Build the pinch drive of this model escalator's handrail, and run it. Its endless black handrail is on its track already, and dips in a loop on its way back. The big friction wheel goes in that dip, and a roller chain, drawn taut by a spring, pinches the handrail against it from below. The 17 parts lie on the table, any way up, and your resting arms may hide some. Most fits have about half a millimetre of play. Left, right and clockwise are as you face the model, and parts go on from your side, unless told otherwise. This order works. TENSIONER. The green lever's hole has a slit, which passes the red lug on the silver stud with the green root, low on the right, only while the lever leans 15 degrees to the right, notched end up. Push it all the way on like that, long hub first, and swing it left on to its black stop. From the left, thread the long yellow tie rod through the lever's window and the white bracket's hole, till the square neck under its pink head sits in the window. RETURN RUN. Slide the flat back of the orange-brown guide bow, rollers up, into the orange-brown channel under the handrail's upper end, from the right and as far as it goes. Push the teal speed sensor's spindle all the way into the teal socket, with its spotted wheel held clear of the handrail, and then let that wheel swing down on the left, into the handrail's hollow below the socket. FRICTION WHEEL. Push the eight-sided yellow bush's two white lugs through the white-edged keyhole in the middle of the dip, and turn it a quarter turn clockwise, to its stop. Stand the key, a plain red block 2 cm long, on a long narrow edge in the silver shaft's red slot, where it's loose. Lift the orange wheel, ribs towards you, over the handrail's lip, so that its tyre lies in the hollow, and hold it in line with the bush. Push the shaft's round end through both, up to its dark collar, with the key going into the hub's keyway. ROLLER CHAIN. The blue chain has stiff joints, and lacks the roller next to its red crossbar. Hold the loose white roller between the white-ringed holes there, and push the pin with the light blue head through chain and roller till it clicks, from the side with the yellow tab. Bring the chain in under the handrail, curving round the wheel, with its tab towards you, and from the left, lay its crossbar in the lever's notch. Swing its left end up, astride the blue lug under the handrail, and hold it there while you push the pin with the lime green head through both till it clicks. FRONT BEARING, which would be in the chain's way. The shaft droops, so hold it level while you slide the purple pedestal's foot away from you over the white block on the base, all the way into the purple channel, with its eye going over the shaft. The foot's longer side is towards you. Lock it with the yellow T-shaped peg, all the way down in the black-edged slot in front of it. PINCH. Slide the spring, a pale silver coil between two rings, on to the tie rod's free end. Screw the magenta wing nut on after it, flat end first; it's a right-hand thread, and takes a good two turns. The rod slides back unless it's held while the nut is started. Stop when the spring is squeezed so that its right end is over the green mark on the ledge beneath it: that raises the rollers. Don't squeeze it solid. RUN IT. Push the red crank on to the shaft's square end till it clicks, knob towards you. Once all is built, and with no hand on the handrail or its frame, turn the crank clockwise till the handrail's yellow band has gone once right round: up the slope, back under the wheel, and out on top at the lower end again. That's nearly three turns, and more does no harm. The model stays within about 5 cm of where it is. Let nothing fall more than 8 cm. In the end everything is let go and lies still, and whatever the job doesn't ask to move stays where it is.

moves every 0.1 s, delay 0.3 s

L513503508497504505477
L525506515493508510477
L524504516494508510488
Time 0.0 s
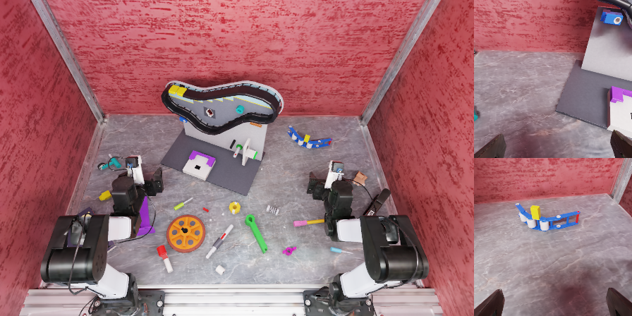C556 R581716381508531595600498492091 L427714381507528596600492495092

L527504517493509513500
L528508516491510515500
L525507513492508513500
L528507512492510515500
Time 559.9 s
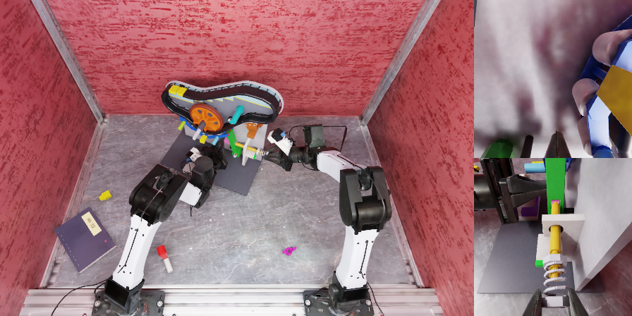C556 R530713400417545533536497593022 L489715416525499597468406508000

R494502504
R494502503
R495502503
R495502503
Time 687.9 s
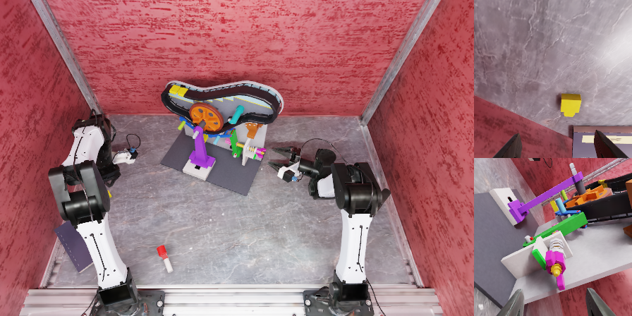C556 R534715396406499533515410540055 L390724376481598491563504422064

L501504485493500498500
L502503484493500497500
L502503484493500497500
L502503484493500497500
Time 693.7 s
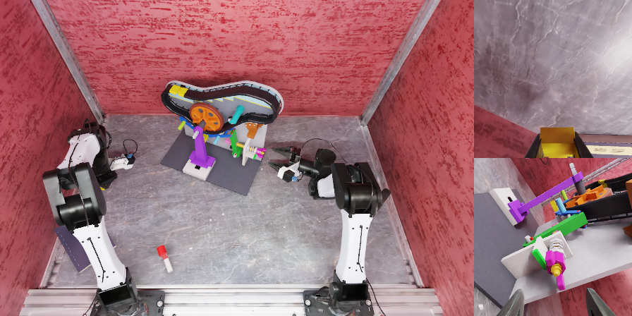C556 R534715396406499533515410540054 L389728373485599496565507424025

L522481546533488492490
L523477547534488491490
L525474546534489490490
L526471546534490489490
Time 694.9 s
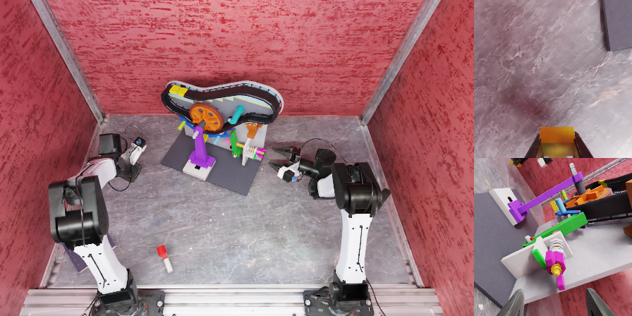C556 R534715396406499533515410540054 L409730391504585552587522457025

L535437521534502480490
L537435517534503480490
L539433512533504480490
L540433508533506481490
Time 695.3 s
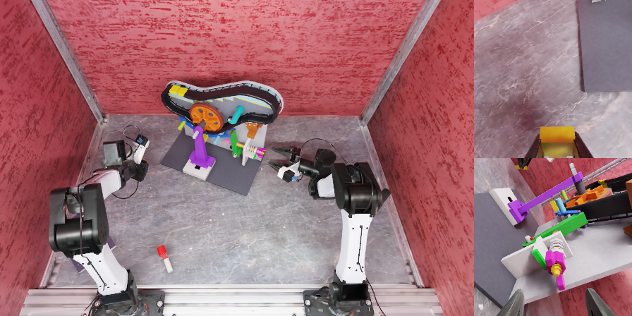C556 R534715396406499533515410540054 L418725395514570570592517465025

L539436505530506483490
L536439503528506485490
L536445502524505488490
L536450501522505489490
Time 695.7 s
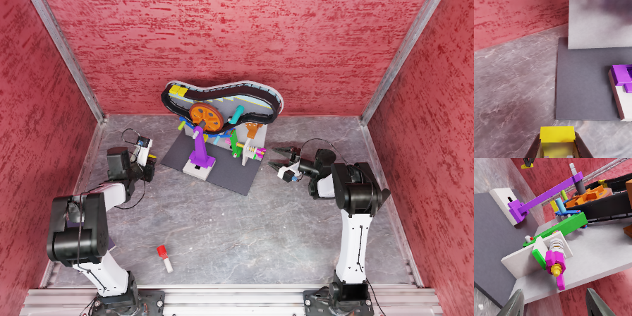C556 R534715396406499533515410540054 L429717394527549583594505466025

L540460501519504492490
L542468501516502495490
L544475501514500497490
L529476504513498497490
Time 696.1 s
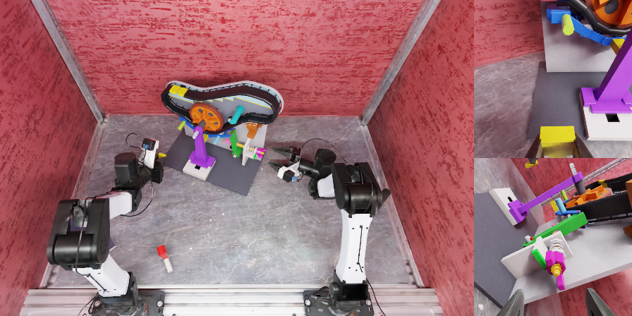C556 R534715396406499533515410540054 L440713393536536586592499462025

L523486507512496497490
L523495510510495497490
L526501511509495497490
L528501511510497497490
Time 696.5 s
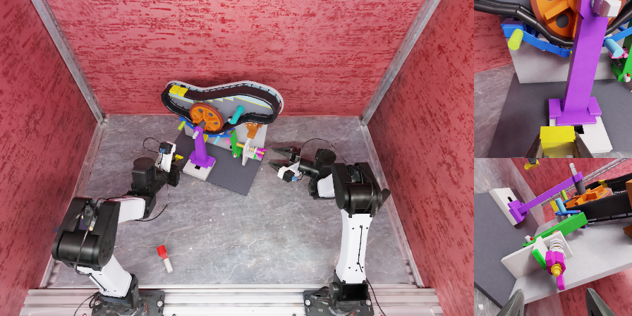C556 R534715396406499533515410540054 L454712391541531586590499457025

L520495513511497497490
L514489516512496496490
L510479515513497496490
L509476517514497495490
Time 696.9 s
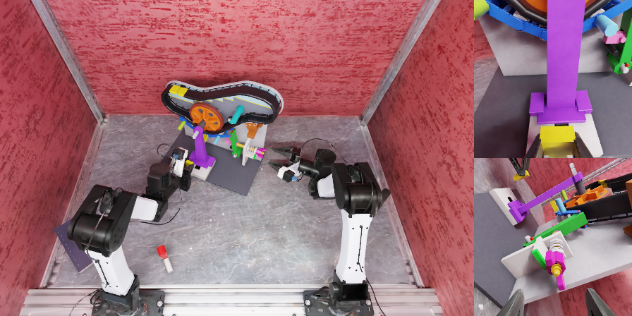C556 R534715396406499533515410540054 L462722391540533585591500458025

L508475517513498495490
L508478517512498496490
L508479515512499496490
L508477514511499496490
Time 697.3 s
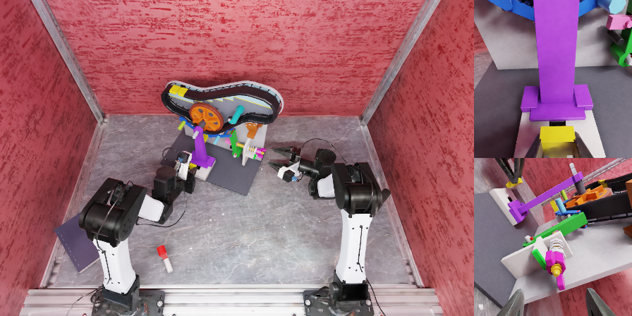C556 R534715396406499533515410540054 L464726392538533586591500459025

L507477513511499496490
L508477513511499496490
L508479513511499496490
L508481513510499496490
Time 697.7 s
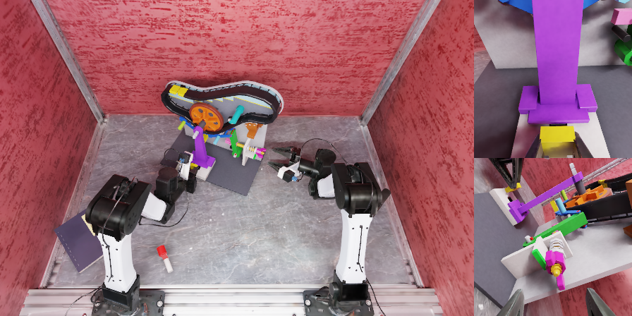C556 R534715396406499533515410540054 L465729393538532587592500460025

L507479511510499496490
L506479510509499496490
L505479508508499497490
L505479508508499497490
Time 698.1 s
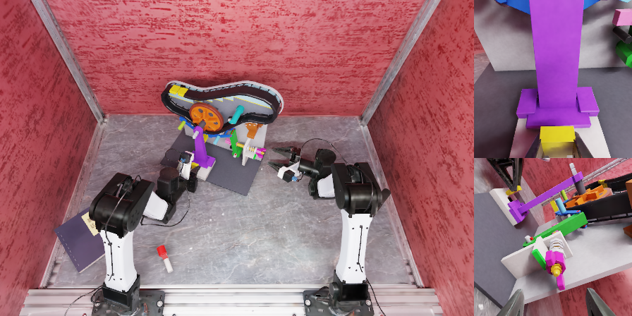C556 R534715396406499533515410540054 L466729395538530587592501460025

L505479508508499497490
L505479508508499497490
L505480508508500497490
L503484506506500497490
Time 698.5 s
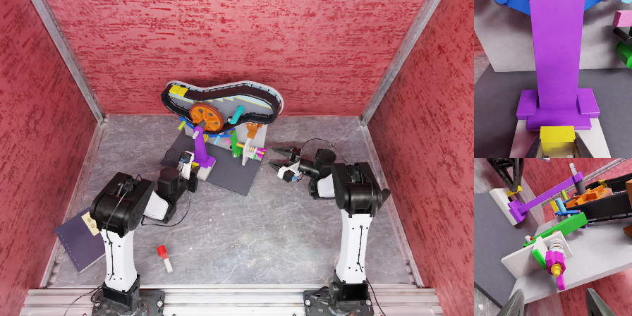C556 R534715396406499533515410540054 L466729395538530588592501460025

L501489503504500498490
L500496501
hold
hold
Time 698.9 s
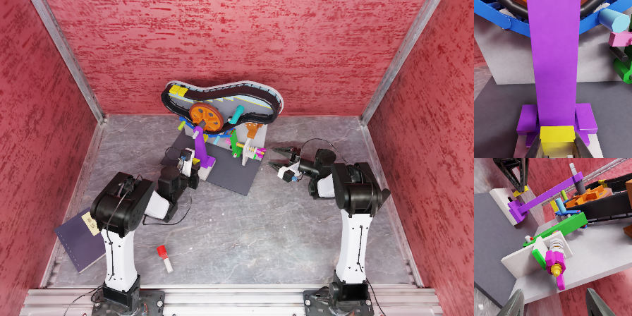C556 R534715396406499533515410540054 L467725397538524589592501461025

hold
hold
L500503500
L500504500
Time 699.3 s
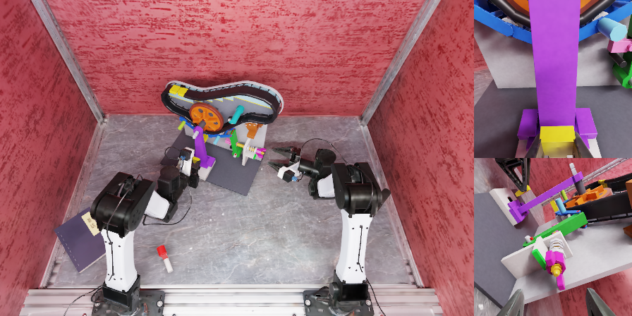C556 R534715396406499533515410540054 L467724397538522590592501461025

L500506500
L501507501
L501506501
L501505502
L501503502
L501502502
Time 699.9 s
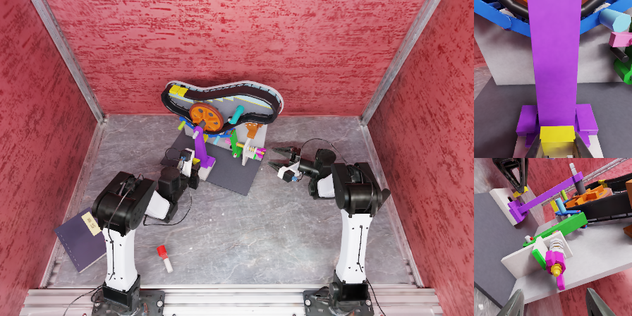C556 R534715396406499533515410540054 L467726397538523590592501461025

L500501501
L500501501
L500501501
hold
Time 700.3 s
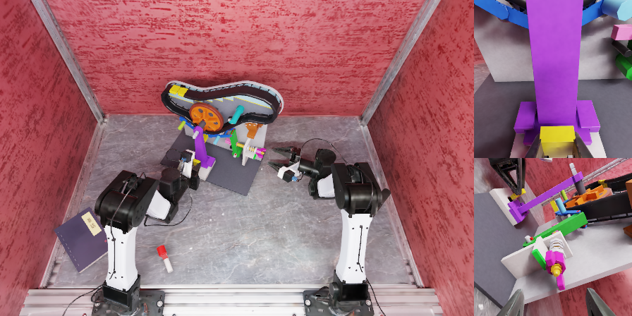C556 R534715396406499533515410540054 L467728397538523590592501461025

L500502501
hold
L500501501
hold
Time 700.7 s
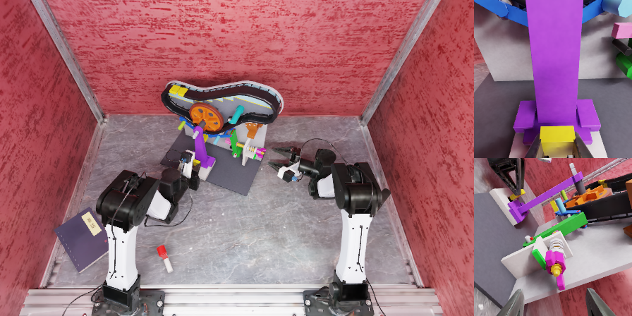C556 R534715396406499533515410540054 L467728398538523590592501461025

L500501501
hold
L500501500
L500501500
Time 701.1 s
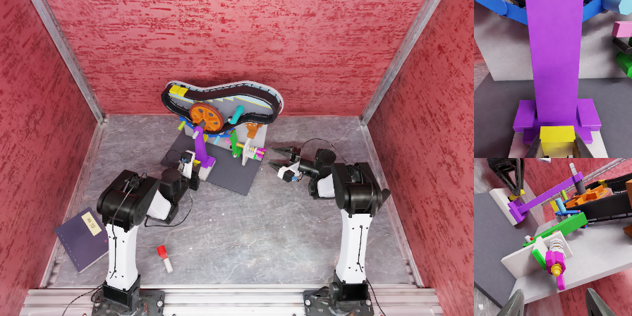C556 R534715396406499533515410540054 L467729398538523590592501461025

L500501500
L500502500
L500503500
L500502500
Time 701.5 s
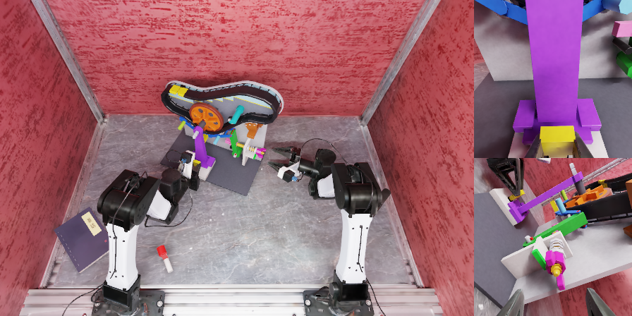C556 R534715396406499533515410540054 L467729398538523590592501461025

L500501501
L500501501
hold
hold
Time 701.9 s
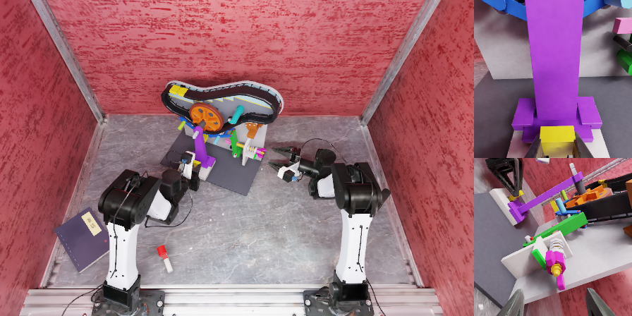C556 R534715396406499533515410540054 L467730398538523590592501461025

L500501500
hold
L500502500
hold
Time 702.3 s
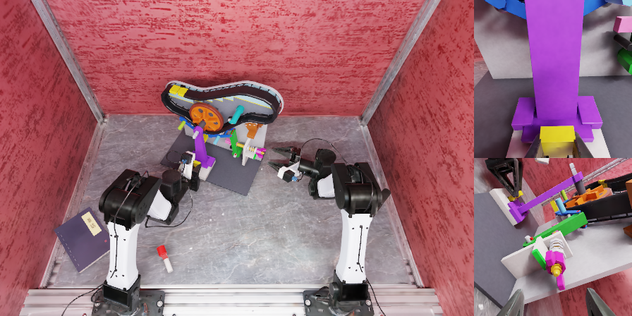C556 R534715396406499533515410540054 L467730398538523590592501461025

hold
L500501500
hold
L500502500
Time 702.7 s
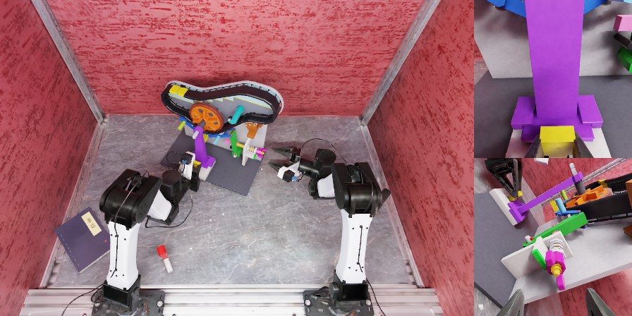C556 R534715396406499533515410540054 L467731398538523590592501461025

L500502500
L500502500
hold
L500502500
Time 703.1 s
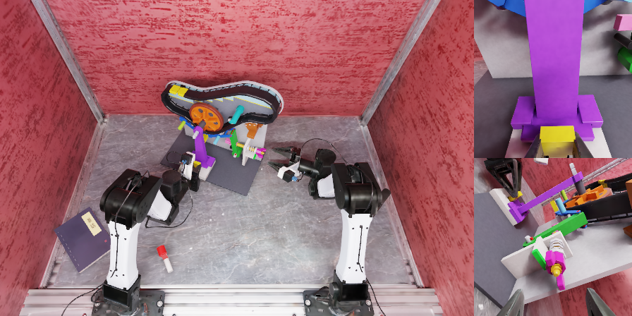C556 R534715396406499533515410540054 L467731398538522590592501461025

hold
L500502500
L499503500
L499505499499499501490
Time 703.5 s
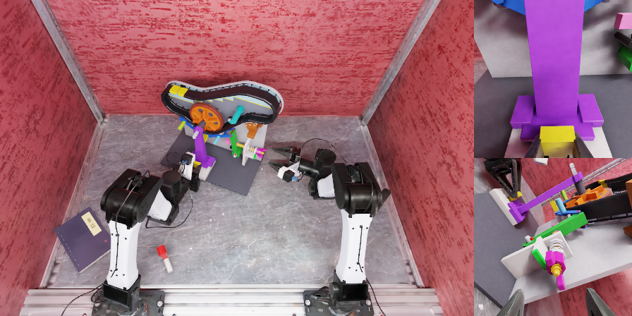C556 R534715396406499533515410540054 L467731398538522590592501461025

L499508498
L499511497498500502490
L499512497497500502490
L499513496496500502490
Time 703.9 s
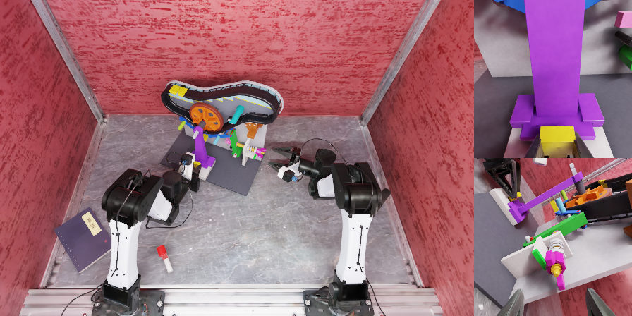C556 R534715396406499533515410540054 L467732398538522590592501461025

L498514495495499502490
L498517495495500502490
L498518495495500502490
L498520494494500502490
